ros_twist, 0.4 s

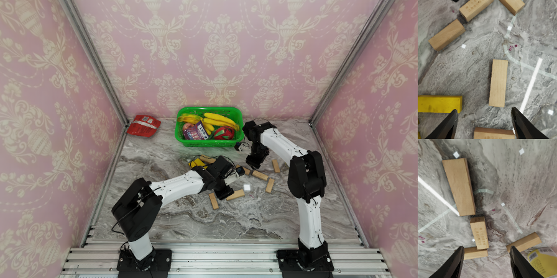R 393 -170 76, 1 -13 -99, 82 -57 8, 56. L 271 -20 85, 25 -45 -86, -92 -40 -6, 62. Camera -109 58 897, 62 0 -78, 0 -100 0

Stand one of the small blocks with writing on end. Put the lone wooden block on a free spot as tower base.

right_twist: {linear: {x: -0.002, y: 0.000, z: -0.027}, angular: {x: -0.07, y: 0.13, z: 0.10}}
right_gripper: {position: 0.056}
left_twist: {linear: {x: -0.006, y: -0.037, z: -0.030}, angular: {x: 0.03, y: 0.06, z: -0.16}}
left_gripper: {position: 0.062}
